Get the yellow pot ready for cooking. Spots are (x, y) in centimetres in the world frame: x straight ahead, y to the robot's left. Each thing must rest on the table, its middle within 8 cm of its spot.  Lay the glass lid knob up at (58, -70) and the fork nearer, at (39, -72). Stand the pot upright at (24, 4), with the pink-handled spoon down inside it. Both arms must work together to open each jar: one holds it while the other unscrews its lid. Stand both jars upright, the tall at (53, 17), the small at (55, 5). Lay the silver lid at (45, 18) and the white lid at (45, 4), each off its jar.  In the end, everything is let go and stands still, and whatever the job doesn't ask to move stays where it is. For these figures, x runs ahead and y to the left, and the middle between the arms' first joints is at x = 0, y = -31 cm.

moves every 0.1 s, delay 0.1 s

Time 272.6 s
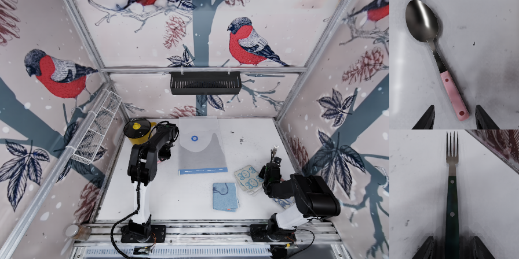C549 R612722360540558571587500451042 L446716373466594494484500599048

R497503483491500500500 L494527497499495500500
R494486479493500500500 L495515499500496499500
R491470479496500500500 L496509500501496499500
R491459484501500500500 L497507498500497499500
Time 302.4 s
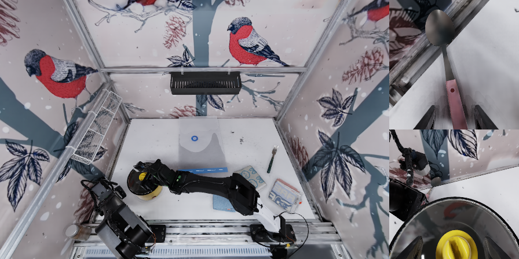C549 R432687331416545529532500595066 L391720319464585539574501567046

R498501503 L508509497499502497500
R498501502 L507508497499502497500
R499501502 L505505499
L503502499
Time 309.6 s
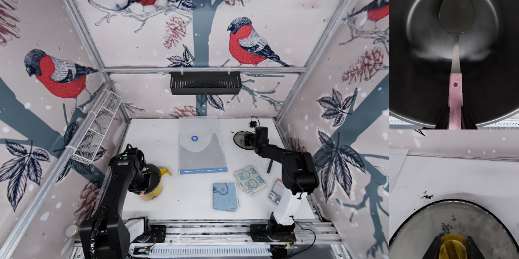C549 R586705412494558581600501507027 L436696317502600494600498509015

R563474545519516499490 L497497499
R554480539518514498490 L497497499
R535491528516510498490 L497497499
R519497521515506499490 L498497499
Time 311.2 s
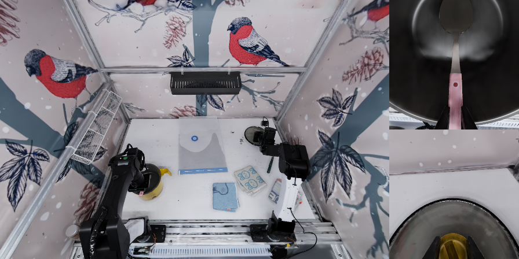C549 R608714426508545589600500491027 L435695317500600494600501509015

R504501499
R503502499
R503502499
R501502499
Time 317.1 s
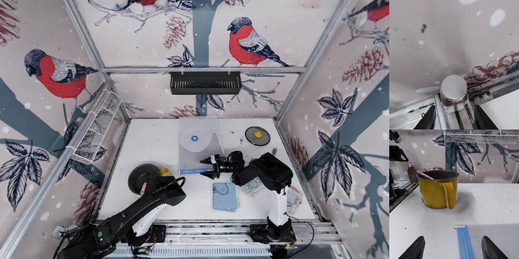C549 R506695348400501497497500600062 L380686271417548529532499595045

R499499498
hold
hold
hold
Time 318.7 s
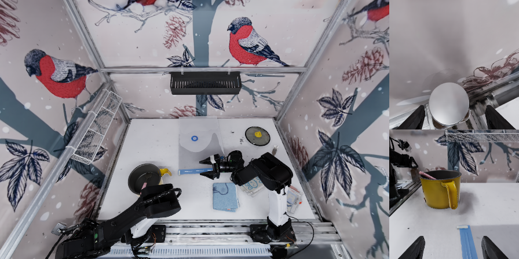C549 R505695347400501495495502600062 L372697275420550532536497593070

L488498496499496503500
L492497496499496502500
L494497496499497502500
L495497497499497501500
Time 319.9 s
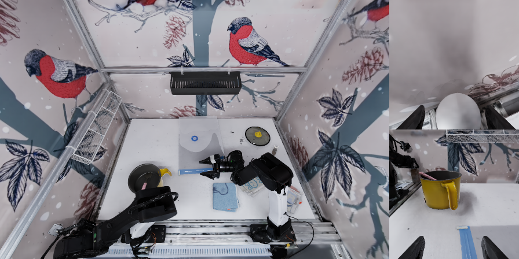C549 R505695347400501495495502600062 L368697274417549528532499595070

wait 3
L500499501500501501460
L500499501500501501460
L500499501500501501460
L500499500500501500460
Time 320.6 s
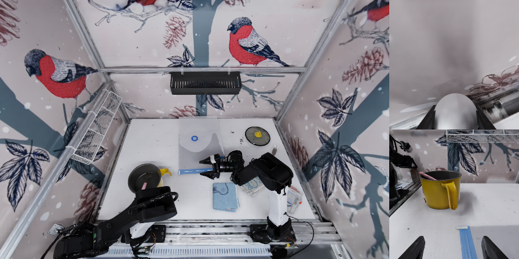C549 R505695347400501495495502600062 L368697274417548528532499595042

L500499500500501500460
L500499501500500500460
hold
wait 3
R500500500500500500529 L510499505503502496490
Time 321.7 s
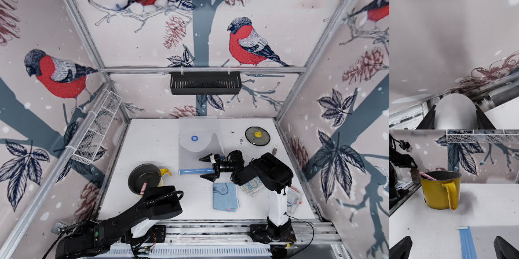C549 R505695347400501495495502600090 L374695277421552533535494594042

L548447553504539501490
L552450564504548500490
L556454569504552500490
L559455572503555500490
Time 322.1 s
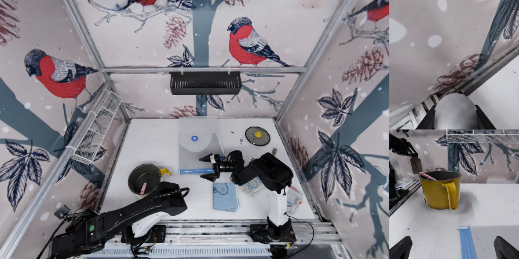C549 R505695347400501495495502600090 L383678286430550551558497581042

L561453572504556502490
L563454569504555502490
L565457565505554502490
L570462562506554499490
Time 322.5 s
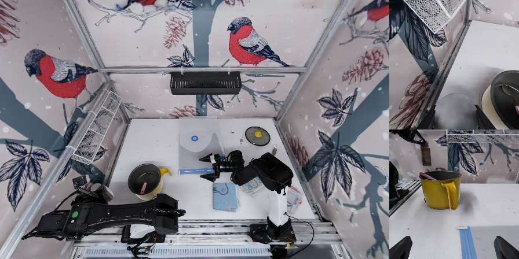C549 R505695347400501495495502600091 L398664308470552580594501535042

L572465559507553497490
L576471553508552493490
L577475547509551490490
L578485538511549485490
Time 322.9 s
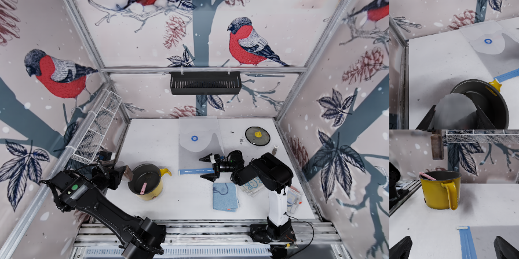C549 R505695347400501495495502600091 L423655331529550581594501466042

L579489532514548481490
L579499522516546477490
L579506516516545474490
L571513511516540475490
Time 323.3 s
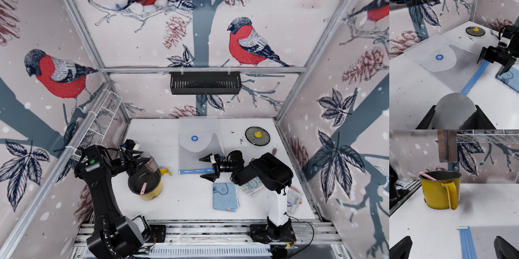C549 R505695347400501495495502600091 L448656342574537556562493422042

L562513511517535477490
L547509509518525480490
L537507508517519483490
R500501501 L525502504513511486490
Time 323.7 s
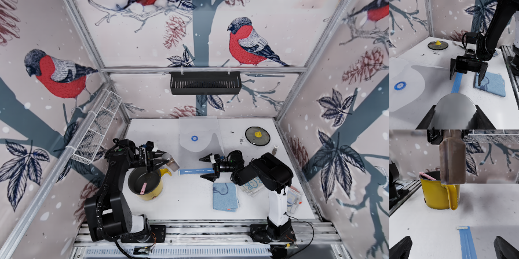C549 R505695347400501495495502600091 L468666346594520526528496404042

R500501502499501500500 L518499503509508487490
R494501502 L514500501504504489490
R488502503499502500500 L512499499502503490490
R474502502 L512502496499502491490
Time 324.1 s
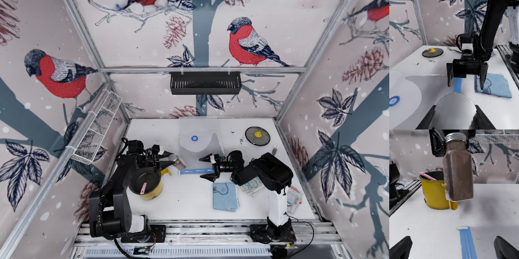C549 R505695347400501495495502600091 L473672347597514521521502402042

R464502504 L512502496497502491490
R457505505498502499500 L511503496495503492490
R456512505496503497500 L509502497494503493490
R461516506494503496500 L505496499498503495490
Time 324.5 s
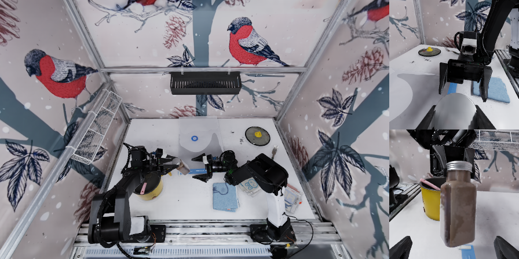C549 R493691345400498492492497600091 L477677346597509521522495403042

R465516506494503496500 L502497498499503496490
R475516508495503496500 L501496497499503497490
R482516508495503497500 L501498496499503498490
R490516508495503497500 L501500495498503498490
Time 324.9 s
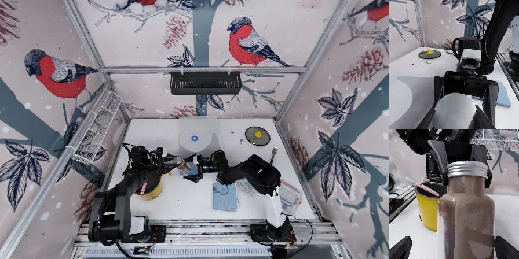C549 R483691344400498492492497600091 L478676347597507521522494403042

R494517507495503497500 L501500495498503498490
R497515506496502497500 L501501495498503498490
R497514505496502497500 L501501496
R497514505496502497500 L500501498
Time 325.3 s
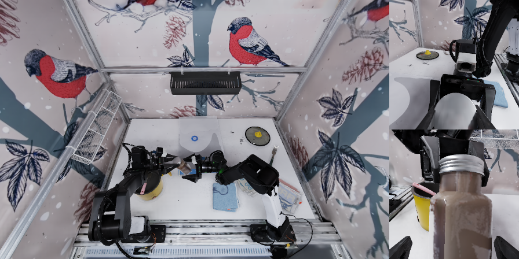C549 R482692345400499493493498600091 L478676346598506519520493402042

R497514505496502497500
R498512504496501497500
R499508503498501498500
R499503501
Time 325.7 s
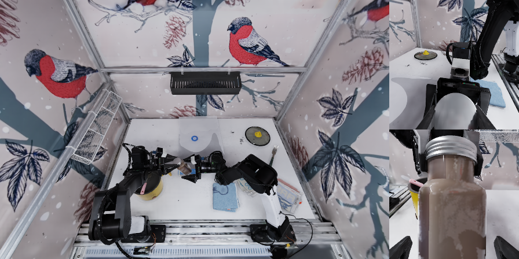C549 R481695345400501495495501600091 L478676345598506518518492402042

hold
hold
hold
hold
R500499500500499500460
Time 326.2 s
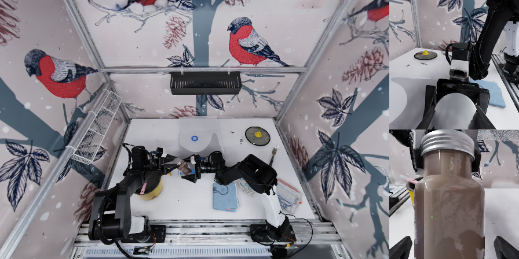C549 R481695346400502495495502600091 L478676345598506518518492402042

R500499500500499500460
R500500500500499500460
R501499502500501500460
R501499502500501500460
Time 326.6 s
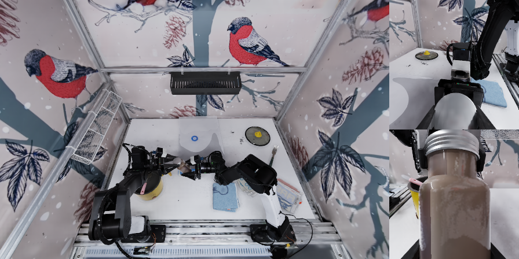C549 R481695345400502494494502600058 L478676345598506519519493402042

R501499502500501500460
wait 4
L498502506497490501490
L496504513494479502490
L493507513486466502490
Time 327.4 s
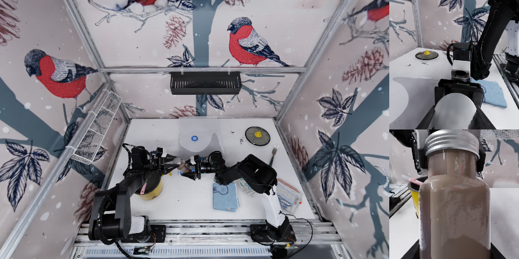C549 R481696345400502494494503600058 L478676345598506520521492403042

R500497502 L491508515480455501490
R500497504502503501490 L488510517476448501490
R500497505501503501490 L485512518475445500490
R500498505501503501490 L482512517476446500490
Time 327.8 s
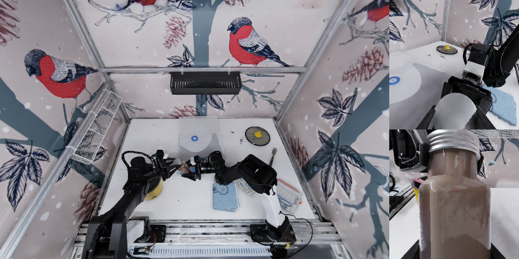C549 R481696344400502492492502600058 L478676345586513550552479417042

R500498503 L480513513478447500490
L478514510479449500490
L476514507480450501490
L476515504479451502490
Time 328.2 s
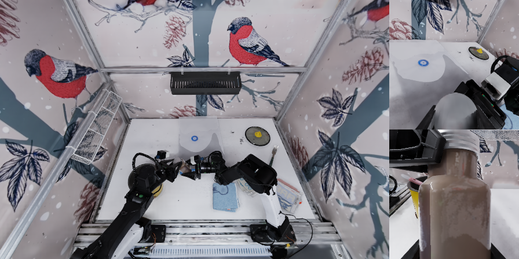C549 R481695345400502494494501600058 L478676346561523576579468447042

L476515501478452504490
L476514498478452505490
L476513494479452506490
L476510492479451505490
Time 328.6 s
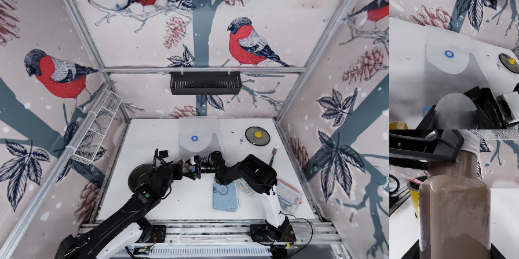C549 R481696346400502495495501600058 L477676347522543588593462495042

L476509489480452505490
R500498499 L478508488480452504490
R499498498 L479506486481453503490
R499498498 L483503488485456501490
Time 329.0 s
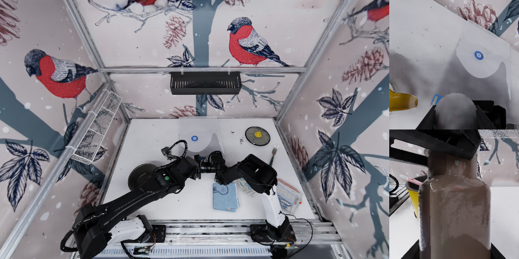C549 R481696346400502496496503600058 L477676348484561578584467543042

R499498496 L486501489488459500490
R498498495502498501490 L483491489493470500490
R498498496502498501490 L481481490497480500490
R499499495 L480478491499489500490
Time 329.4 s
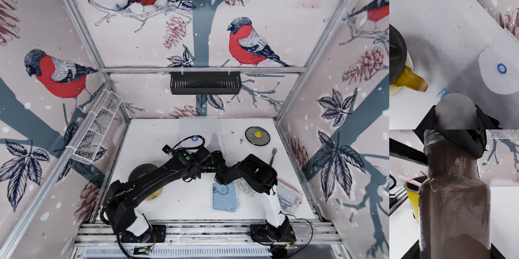C549 R481695347400502496496503600058 L476675348461571559562473574042

R500501497 L481478495501494503490
R501503499 L485484497502497504490
R501503499 L484488498503497506490
R501502499 L485489500503497506490
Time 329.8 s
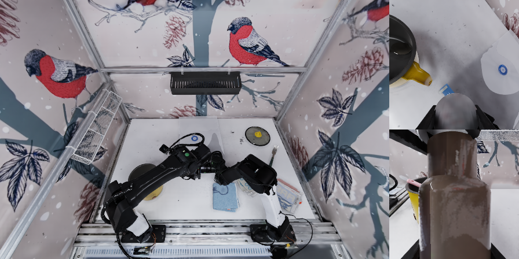C549 R481695346400501496496502600058 L475672346462574555557473577042

L486488501504498505490
L487488502504498505490
L487489502504498505490
L488489502504498505490
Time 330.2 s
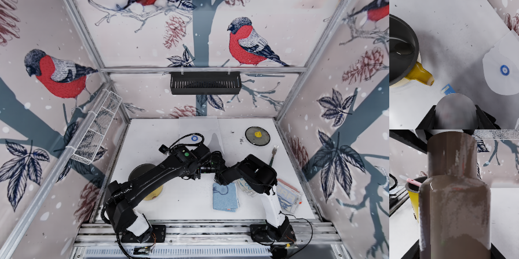C549 R481695346400502496496502600058 L475672346461575554557473578042

L490490503505499505490
L493492503504499504490
L496495503503499503490
L498498502
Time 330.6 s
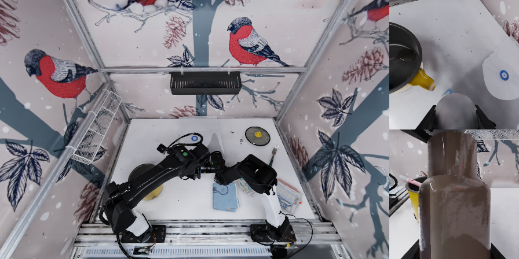C549 R481695346400502496496502600058 L472670346458572555556473578042

hold
hold
L501502500
L501502500
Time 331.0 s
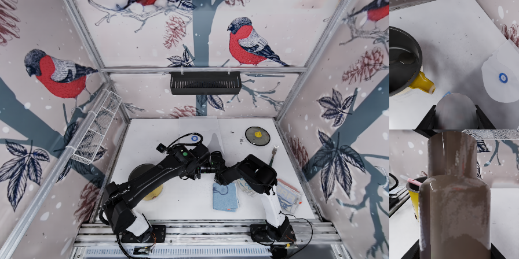C549 R481695346400502495495502600058 L472669346457570556556473578042

L501502500
L501502500
L501502500
L501502500
L501502500
L501502500
L501502500
L501502500
L501502500
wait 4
L505502511502504497490
L509503523504507494490
L504506541503516497490
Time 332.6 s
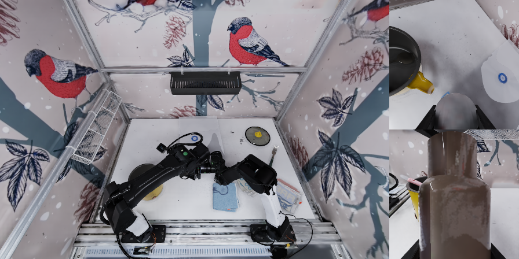C549 R481695346400502495495502600058 L472669348457570557556472578042

L498509553501524501490
L490510561501532505490
L488509566501538506490
L477513565502542508490
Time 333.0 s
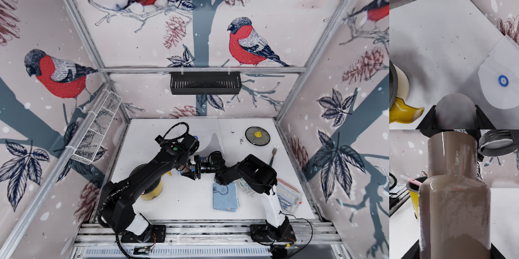C549 R481695346400502495495502600058 L465676362464572559568476570042

L469516563503544510490
L459521555504544510490
L456520551506544510490
L454522549507542510490
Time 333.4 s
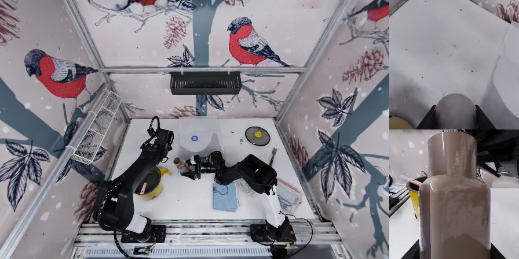C549 R481695346400502495495502600058 L446687376476575562586487549042

L452526548507541511490
L449530542506537510490
L446530536507533509490
L447525526509526508490
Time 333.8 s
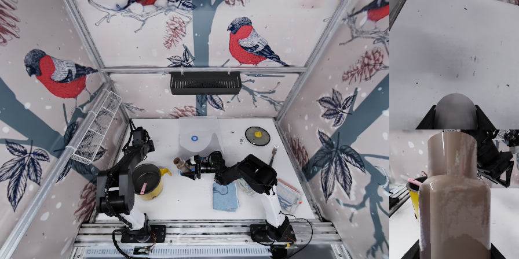C549 R481695346400502495495502600058 L423702385488577563597495525042

L450519522511520506490
L463512520512516506490
L473510519512513505490
L489509519511511504490
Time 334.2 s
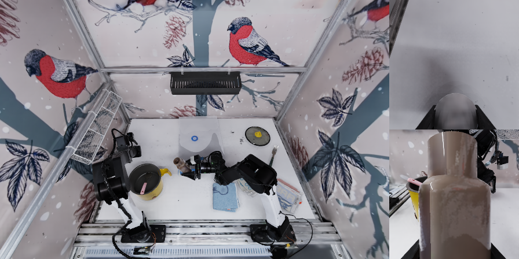C549 R481695346400502495495502600058 L404716385493578562599498514042

L499509518511509503490
L504506516510507502490
L506505512508506501490
L506501509507506501490
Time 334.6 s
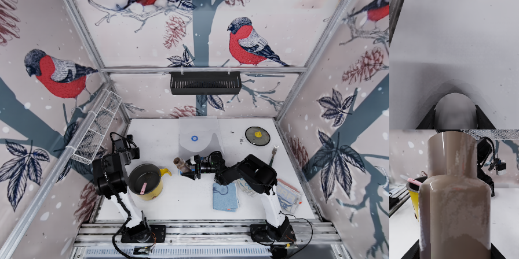C549 R481695346400502495495502600058 L401721387494576564599499510042

L506497509507505501490
L506495508507505501490
L505495508506505501490
L506495507506505500490
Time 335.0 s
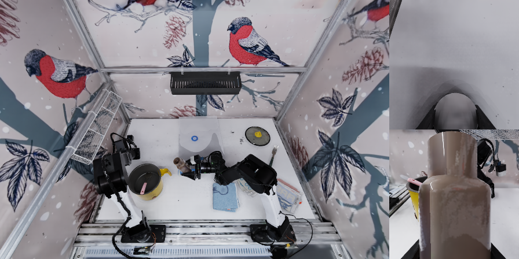C549 R481695346400502495495502600058 L401722388494575565600500510042

L506495507505505500490
L505496506505504500490
L503497505504503500490
L502498503
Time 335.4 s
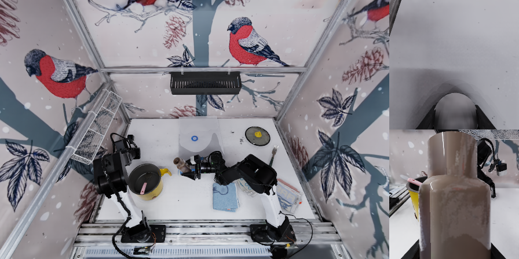C549 R481695346400502495495502600058 L402722389496573568600499506042

L501499502
hold
hold
hold
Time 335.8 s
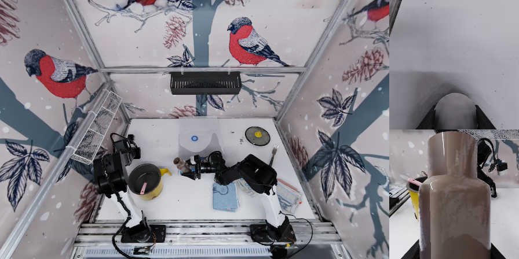C549 R481695346400502495495502600058 L403721390497572570600499505042

hold
L500501499499499500529
L500501499499499500529
L500501499499499500526
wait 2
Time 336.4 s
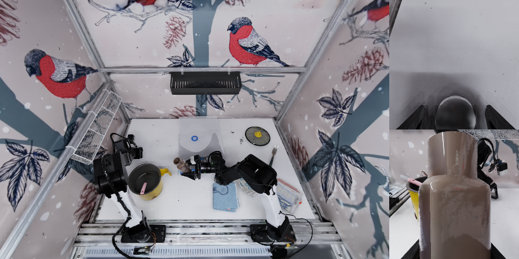C549 R481695346400502495495502600058 L403721390497572570600499505070

hold
L500502498
L500503497498499500500
L500497494497499500500
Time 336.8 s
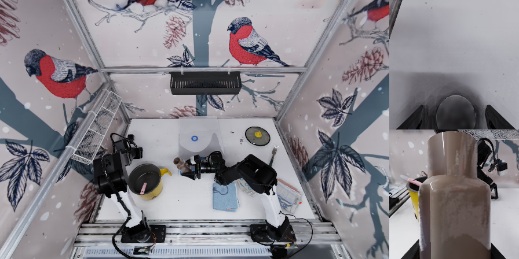C549 R481695346400502495495502600058 L403721390497572570600499505070

L501491491496499499500
L508474490497499500500
L514454492500498502500
L535441493501499502500
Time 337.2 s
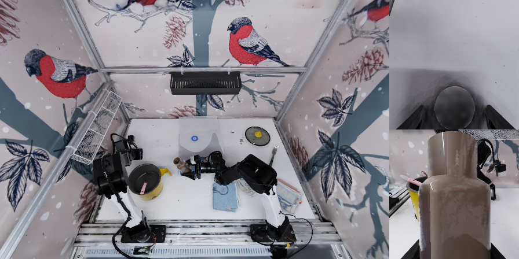C549 R481695346400502495495502600058 L404721387497575566600499506070

L555439495
L569447488498501498500
L571456481495500495500
L564458468493501491500
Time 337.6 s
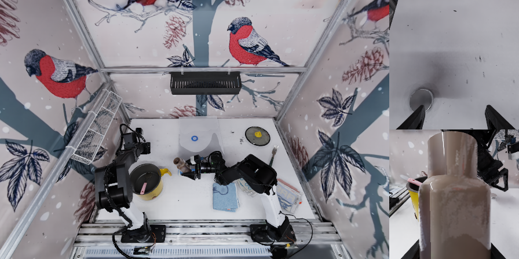C549 R481695346400502495495502600058 L423703387499573568600500501070

L560454462492501488500
L554449453492503484500
L552446448492505482500
L551449442492507480500
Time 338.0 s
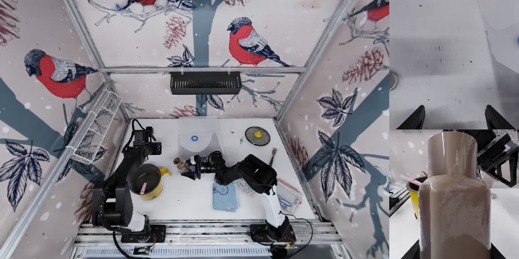C549 R481695346400502495495502600058 L442690376510577562599490496070

L553451440491509479500
L552454441492509480500
L550454443493508481500
L545465445496506484500
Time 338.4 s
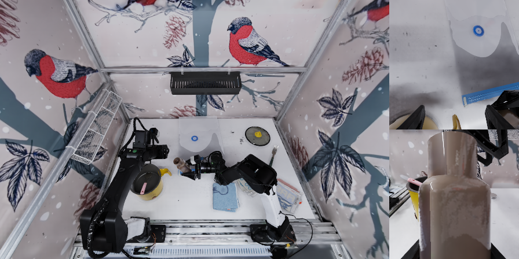C549 R481695346400502495495502600058 L458676361529578556595473489070

L541475447498504487500
L535494460499501491500
L530512472498500494500
L521523492497497497500
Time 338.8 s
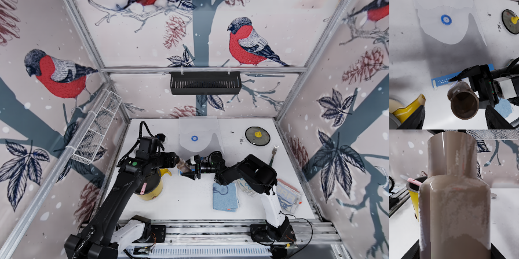C549 R481695346400502495495502600058 L472670345542574552590461481070

L515522506499496498500
L510512513502496498500
L507508513503497498500
L505500510504498498500
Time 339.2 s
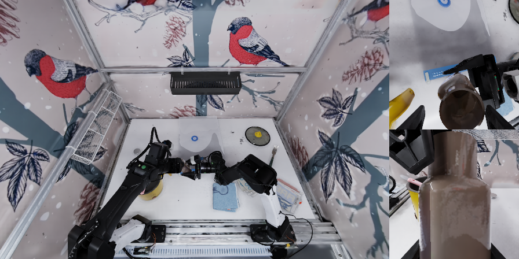C549 R481695346400502495495502600058 L477679344542577547590460485070

L503496507504498498500
L502493505504499498500
L501494503503499499500
L501495502503499499500
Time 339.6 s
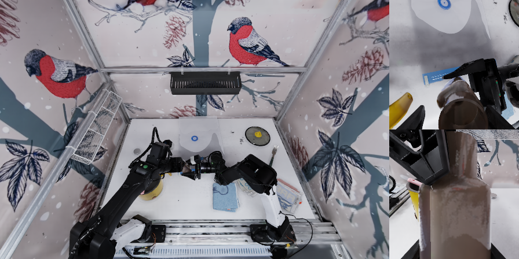C549 R481695346400502495495502600058 L478680346542577549590460486070

L501495502
L501495502
L500496501
L500496500
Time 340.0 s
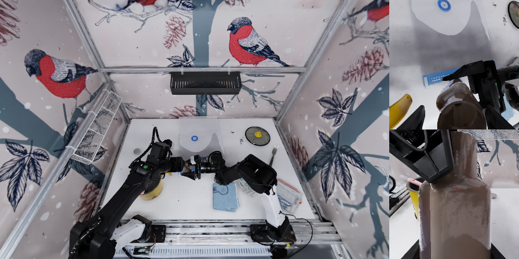C549 R481695346400502495495502600058 L478680346542576550590459486070

L500497499
L500498499
hold
hold
